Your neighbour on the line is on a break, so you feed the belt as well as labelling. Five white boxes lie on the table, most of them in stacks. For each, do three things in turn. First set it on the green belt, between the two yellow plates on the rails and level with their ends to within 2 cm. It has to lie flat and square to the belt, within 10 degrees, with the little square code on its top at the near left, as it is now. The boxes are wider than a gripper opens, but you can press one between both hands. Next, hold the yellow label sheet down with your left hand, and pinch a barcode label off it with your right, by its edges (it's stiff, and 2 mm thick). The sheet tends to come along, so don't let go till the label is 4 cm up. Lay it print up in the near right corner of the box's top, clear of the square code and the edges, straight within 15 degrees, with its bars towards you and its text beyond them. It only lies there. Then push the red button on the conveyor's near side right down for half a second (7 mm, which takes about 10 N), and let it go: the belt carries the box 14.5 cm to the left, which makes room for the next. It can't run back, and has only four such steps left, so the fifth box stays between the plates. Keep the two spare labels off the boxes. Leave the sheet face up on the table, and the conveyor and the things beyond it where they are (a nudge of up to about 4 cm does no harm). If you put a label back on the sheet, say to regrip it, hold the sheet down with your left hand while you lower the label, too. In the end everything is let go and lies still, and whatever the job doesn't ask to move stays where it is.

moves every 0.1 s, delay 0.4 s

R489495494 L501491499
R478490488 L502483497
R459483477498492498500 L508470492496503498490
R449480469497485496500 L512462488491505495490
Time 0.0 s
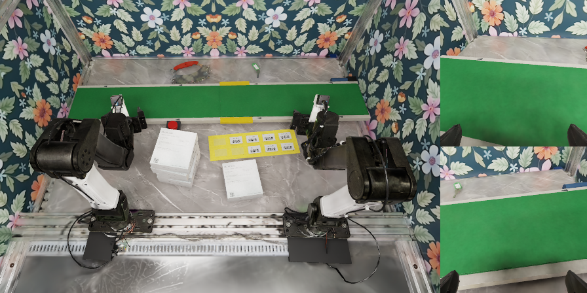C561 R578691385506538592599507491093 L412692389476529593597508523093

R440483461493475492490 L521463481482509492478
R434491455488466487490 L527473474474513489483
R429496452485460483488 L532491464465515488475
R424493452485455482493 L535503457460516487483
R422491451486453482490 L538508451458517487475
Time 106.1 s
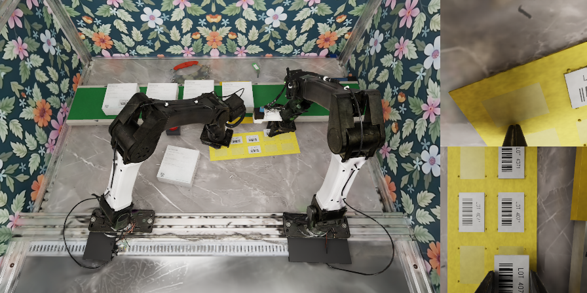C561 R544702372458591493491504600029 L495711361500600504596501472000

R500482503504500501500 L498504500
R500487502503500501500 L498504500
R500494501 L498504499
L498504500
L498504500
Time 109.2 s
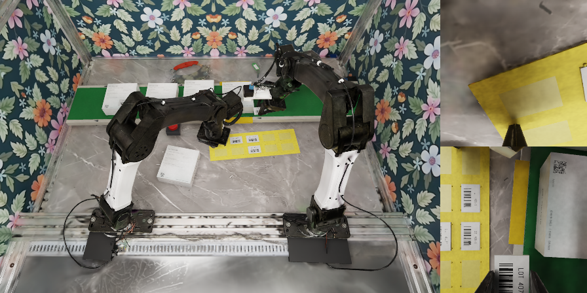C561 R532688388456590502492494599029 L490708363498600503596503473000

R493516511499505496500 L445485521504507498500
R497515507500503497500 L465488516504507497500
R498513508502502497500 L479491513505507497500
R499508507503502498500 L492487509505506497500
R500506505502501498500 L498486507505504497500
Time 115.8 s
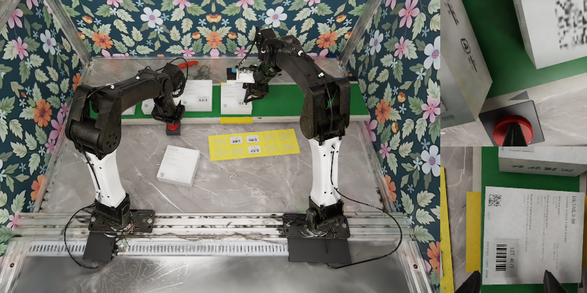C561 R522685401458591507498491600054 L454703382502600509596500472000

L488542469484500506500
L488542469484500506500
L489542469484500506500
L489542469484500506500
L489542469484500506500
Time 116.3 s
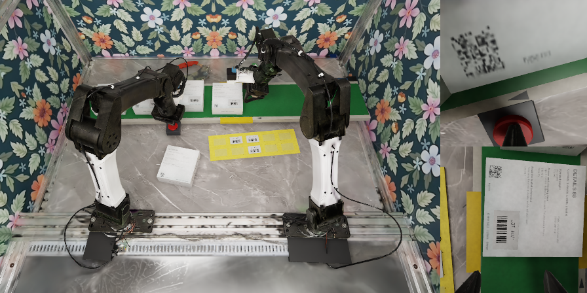C561 R522685401458591507498492600054 L454703382502600509596500472000

L488541469484500506500
L489541469484500506500
L489542469484500506500
L489542469484500506500
L489541469484500506500
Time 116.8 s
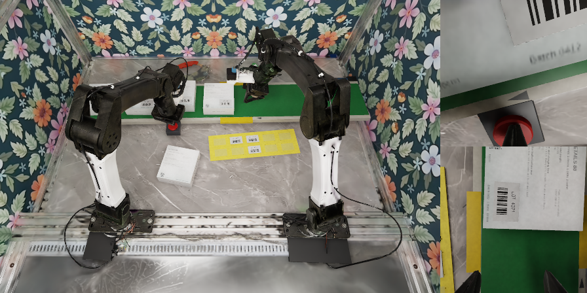C561 R522685401458591507498492600054 L454703382502600509596500472000

L489541469484500506500
L489542469484500506500
L489542469484500506500
R493501488 L494514484493500503500
R487501477 L499486500502500500500
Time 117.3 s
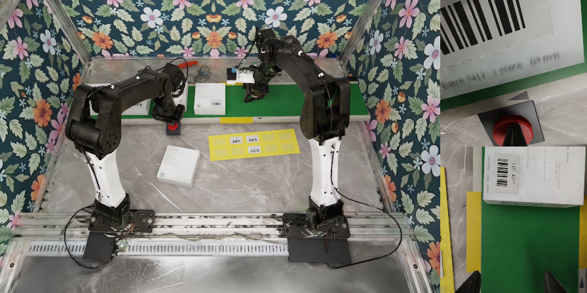C561 R522685401458591507498492600054 L454703382502600508596500472000

R476499458500503504500 L499478500
R464490448504505509500 L500471499
R455486439506508514500 L496469488503500498500
R449486440508510518500 L493466476504499497500
R446490443507512520500 L487468457510497489500
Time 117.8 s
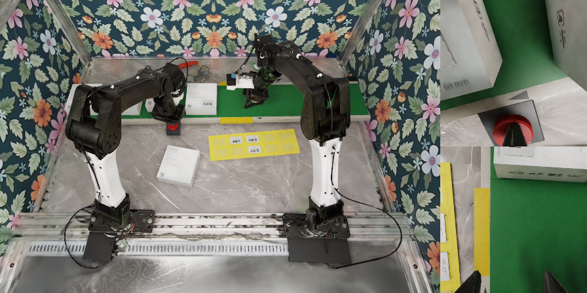C561 R522690396459591502499497600054 L454702382502600508596500472000

R444493444506513521500 L482476442515494483500
R443494447506514522500 L481490437517492479500
R443493447506515523500 L486495448521491477500
R449492457506515520500 L495503467521493479500
R453489467507515518500 L498510478518495481500
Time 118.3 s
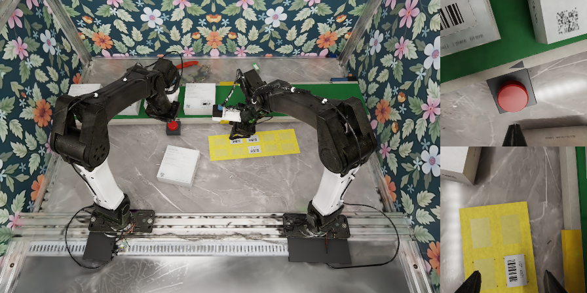C561 R507694364451587503504498600054 L452692374507599514596497473000

R461486484507514515500 L502513493513497487500
R469486492507512512500 L504513501509499491500
R479484504506510510500 L506505507507500495500
R486484510506508508500 L504500507506500496500
R491486511505506506500 L503499506505500497500
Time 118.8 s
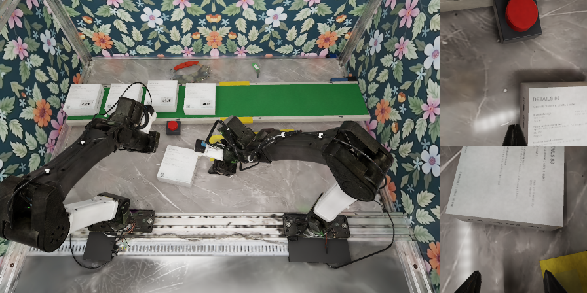C561 R490700337438578507511499599054 L444694352526591533596479481000

R493487509505505505500 L502500503503500498500
R494489508504504504500 L501501502503500498500
R494489507504503504500
R494490505504502503500
R495491503503501503500
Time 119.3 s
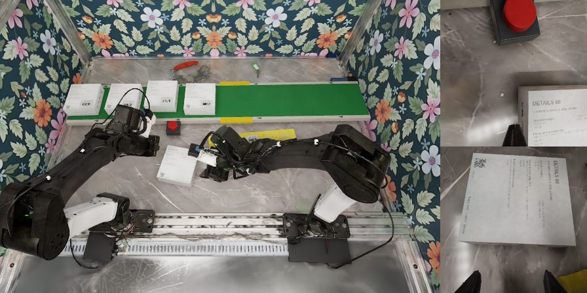C561 R485699335435575514518498598054 L445696352530588537595476480000

R496493502 L501497502
R498495502 L500498501
R499498501
hold
hold
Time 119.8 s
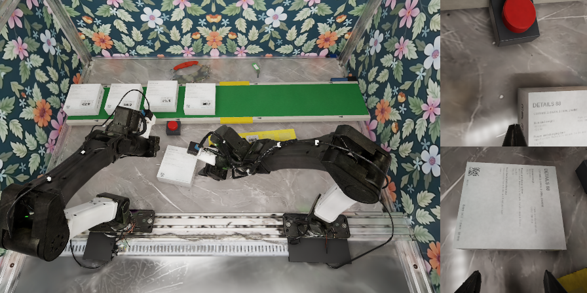C561 R484698337433572518521495598054 L445697353532587539595475480000

hold
R498508500 L501509499
R496517501 L502518499
R495526501 L503524499
R496537499 L504526502
R498540498498501497500 L505523505
R496536499 L507521506
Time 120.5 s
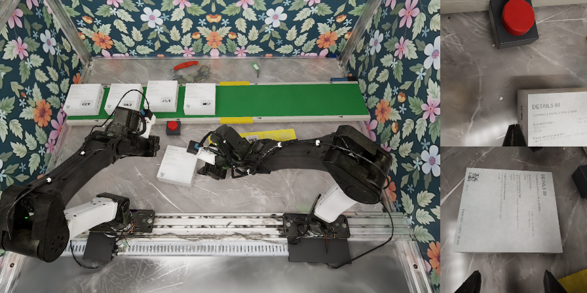C561 R483696337432571519521494598054 L445697353532586540594474480000

R494525500 L508513506
R493517500 L508506506503499501500
R494511500 L507500507503499501500
R494509500 L506499505
R492507501500500500500 L506500502500500501500
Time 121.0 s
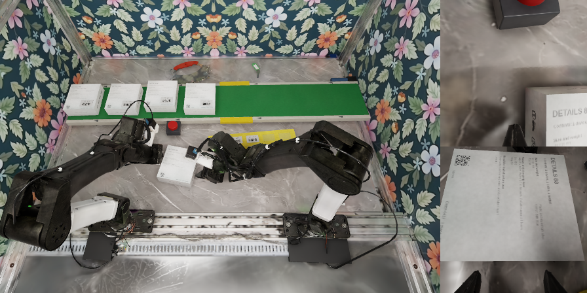C561 R481706338433571519522495597054 L446708351532587537594473480000

R489505502501500501500 L507501501500501500500
R486500502501499503500 L509500501500502499500
R483495503502499505500 L512498500500503497500
R480490504502498507500 L516496499500504495500
R475484505503498509500 L520495498499506494500
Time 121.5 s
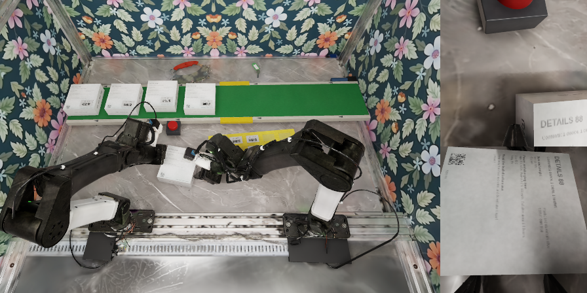C561 R479708338432571520522494597054 L449708352534586539594473479000

R476484505503498509500 L520495498499506494500
R476484505503498509500 L519495498499506494500
R477484505503498509500 L519495498499506494500
R477484505503498509500 L520495498499506494500
R477485505503498509500 L520495498499506494500
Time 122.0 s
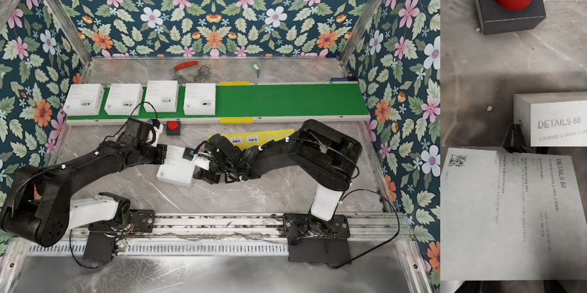C561 R478708338432570520522494597054 L449708352533586539594473479000

R477484505503498509500 L519495498499506493500
R477484505503498509500 L520495498499506493500
R477485505503498509500 L520495498499506493500
R479472505503498509500 L522488499499506493500
R482460505503498509500 L523482499499506493500
R490453507503498509500 L531473501499506493500
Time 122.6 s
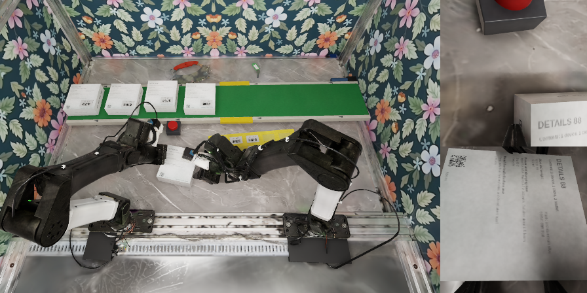C561 R478708338432571520522494597054 L449708352533586540594473480000

R497445509504497510500 L538465503500506493500
R508446514505495511500 L549463507501503493500
R516450515505493511500 L556467507500501493500
R528459516505490511500 L567475508498499493500
R535465517506487511500 L574481509496498492500
R539469522506485511500 L578484513497496492500
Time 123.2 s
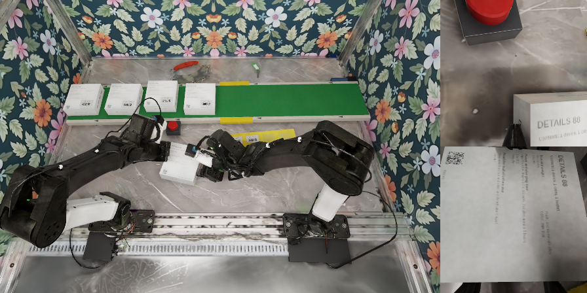C561 R483703339435573520524495597054 L454703353534585540594473477000

R539471526507484511500 L578484518498495492500
R537472531507483511500 L576483524499495492500
R534473534507483511500 L575483529499495491500
R528472539506482511500 L570483534500495492500
R523475543505481510500 L565484537499496493500
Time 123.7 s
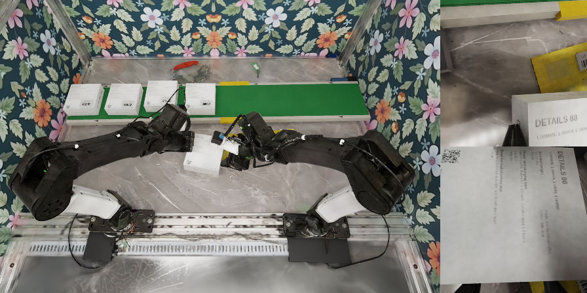C561 R504697345435574516521498598054 L475696358532585541595474481000

R516478545503480511500 L559487539499497494500
R511479545502480511500 L556488539498499494500
R504479547502481512500 L551489542498500494500
R499479547501482513500 L547490544498500494500
R491483547499483514500 L541495545498501495500
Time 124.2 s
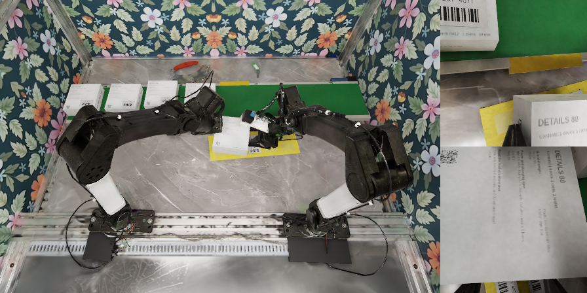C561 R526693363434574514516496599054 L496692374529584546595472491000

R485488546497485514500 L537500545497502495500
R473498542496487514500 L528511543497505496500
R465506536495489514500 L521520540497507496500
R458513523493490514500 L515527528496510496500
R453516514493491513500 L512530519496511496500
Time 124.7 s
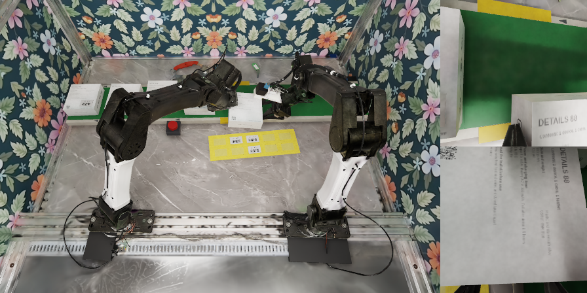C561 R537690390434575509505492600054 L506688397526583550596471499000

R456514501493492513500 L516526507497511496500
R462511495493493512500 L522520503499510495500
R469510491493495512500 L529516499501510494500
R471511490494495512500 L531517498502509493500
R472513487493495512500 L532519497502509493500
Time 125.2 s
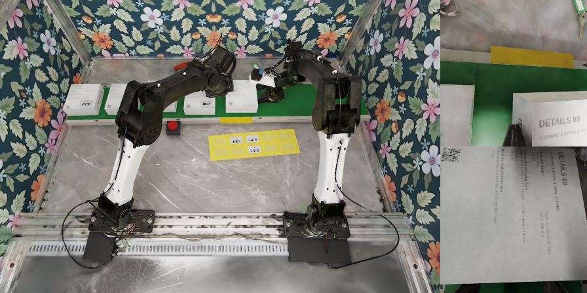C561 R533696409433574507499489599054 L502696415523585548596472503000

R472516485493494512500 L532521495501508493500
R472513484492494512500 L532517494500508494500
R473511483492494511500 L533513493500508494500
R473510483492494511500 L533513492499509494500
R473510483492494511500 L533513492499509494500
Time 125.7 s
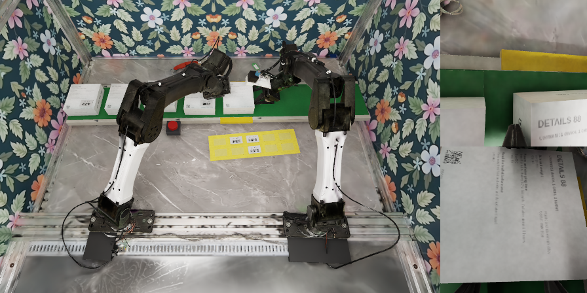C561 R531700411432573507499489599054 L500701417523585548596472502000

R473510483492494511500 L533513492499509494500
R473511483491494511500 L533513492499508494500
R473510483491494511500 L533513492499508494500
R473510483491494511500 L533513492499508494500
R487504491496497506500 L512505498500503498500
R501498500500500500500 L491496504501498501500
R505495501500501500500 L491492504
R508493499500502500500 L492487503502498501500
R513486498497501501500 L495477500501499501500
R518479496494500502500 L494467498499500502500
R524472495491498503500 L493456497498500503500
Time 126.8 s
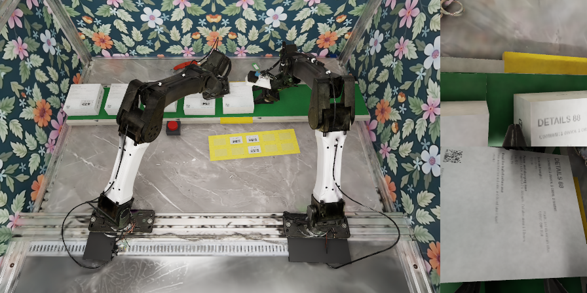C561 R531701412432573509499487599054 L499701418523584548596472502000

R526473491488497505500 L493448498498501503500
R517486471486496505500 L493453485499501503500
R507501451483496504500 L492463470498501503500
R497512426482496499500 L491481444495503502500
R491502416489496496500 L492495428493505500500
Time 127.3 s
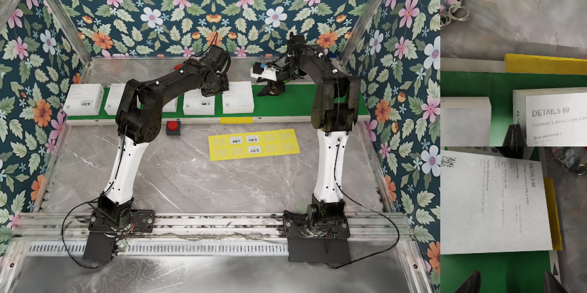C561 R537690417433573514501482598054 L498696418523586547596473503000

R488498414495495490495 L499509415490509495500
R488503418499495484495 L507513415489512490500
R489518424498496481491 L511519421488514487500
R492533425496498478493 L514523425488514485500
R495539439495500481493 L517526438490513486500
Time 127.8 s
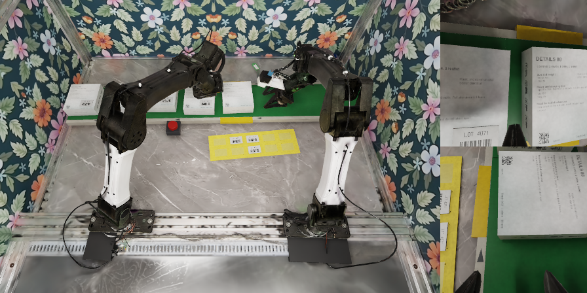C561 R540691396434575501498497600053 L492688401522589540597475503000

R497540451496501484500 L518528448492511488500
R498533471497503490500 L520521468497507490500
R499529481498503494500 L519516481500504493500
R498523489498503497500 L517510493503502494500
R498520492498502498500 L515509498503501496500
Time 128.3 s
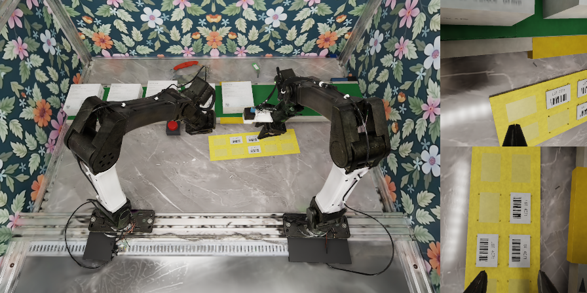C561 R532697366452588496489499599042 L490700369536592517593465494000

R498514492497501499500 L511507500502500498500
R500510492496501499500 L508506499
R502509490494500499500 L505506499
R503509488493500498500 L503508497
R503509486493500498500 L502508497
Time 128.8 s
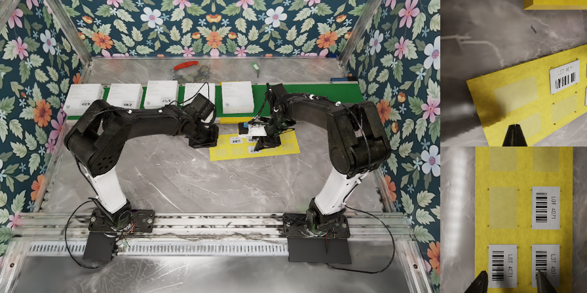C561 R530706361457590498491498600042 L494706361543589514590458491000

R503509486493500498500 L501508496
R504509487493500498500 L501508497
R503508489494500498500 L500505498
R502506492495500499500 L499502500
R501503494497500499500 L500500500
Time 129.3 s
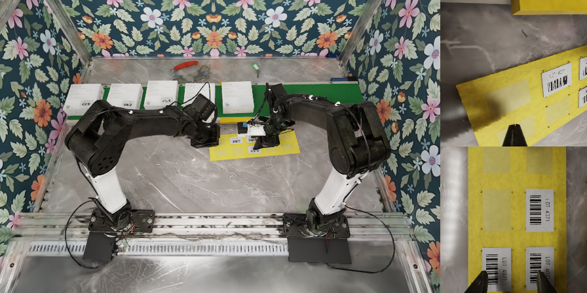C561 R530706362457590500492496600041 L496706362544588515590456491000

R500501497
hold
hold
hold
hold
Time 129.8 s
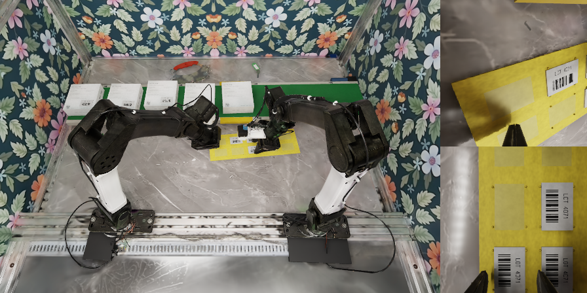C561 R531708359459591495492502600041 L496708361544589514590457491000

R499501500 L499504501
R499504500 L499508501
R498505500 L500510500
R498507501 L499512500
R497506503 L498511499
R497505504 L497510498500500501500
R497504504 L497508498
R498504504 L497508498
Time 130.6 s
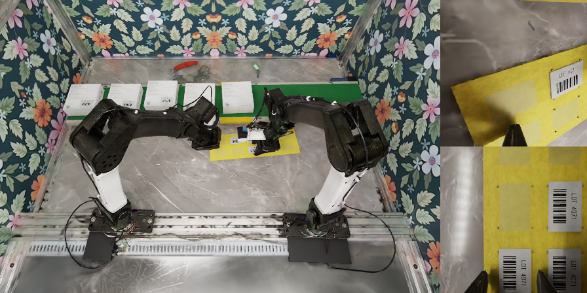C561 R531709358459591493492504600041 L496710361543589514590458491000

R499504503 L497508498
R499504503 L497508498
R499504503 L497508498
R499504503 L497508498
R499504503 L497508498
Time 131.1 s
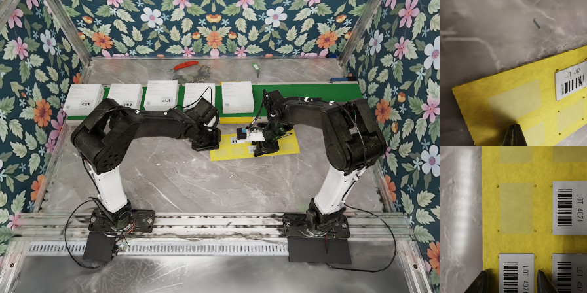C561 R530711358459591493492504600041 L496711361543589514590458491000

R499504503 L497508498
R499504503 L497508498
R499504503 L497508498
R499504503 L497508498
R499504503 L497508498
R499504503502499501490 L497508498
R499503503502499501490 L497508498
R499503501501499500486 L497508498
R500503499500499500491 L497508498
R501503498499499500494 L497508498
R501503499499499500495 L497508498
R500499499499500500495 L497508498
R500495499500500500505 L497508498
R500487499 L497508498
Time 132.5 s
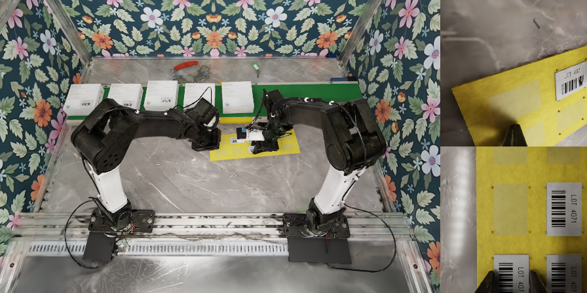C561 R530711359459591495492502600029 L496711361543589514590458491000

R500480499 L497508498
R500468499 L497508498
R500457500 L497508498
R499454501 L497508498
R499459502 L496508498
R499472501 L496508498
R500481500 L497508498
R499484502 L496508498
R498484504503499502500 L496508498
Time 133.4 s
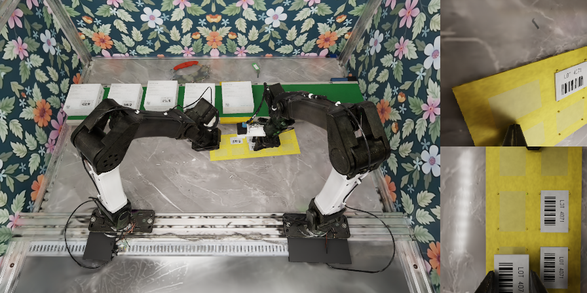C561 R530703359459591494492503600029 L496711361543589514590458491000

R497484506504499502500 L496508498
R497484507504499502500 L496508498
R497486506504500502500 L497508498
R498490503503500502500 L496508498
R499496500 L496508498
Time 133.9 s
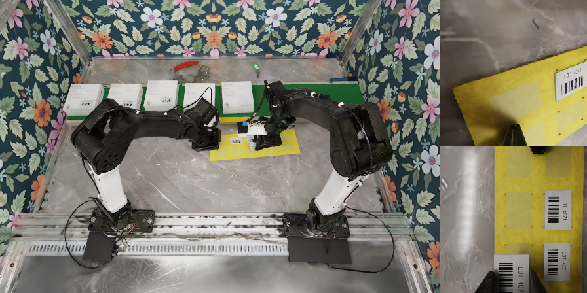C561 R531701357460591491492506599029 L496711361543589514590458491000

L496508498
L496508498
L496508498
R498496508 L498503499
R496491516 L500497500500500500500
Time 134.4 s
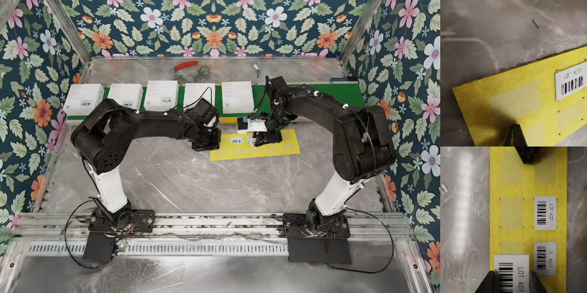C561 R530697359459591495492502600029 L496711361543589514590457491000

R493485531501500500500 L499486501
R492486540501501500500 L499474501
R491488549501502499500 L483464508500502504500
R492490556501503499500 L467454517502504508500
R492493560502503498500 L446454526502508515500
R493498560502503498500 L428462530501510523500
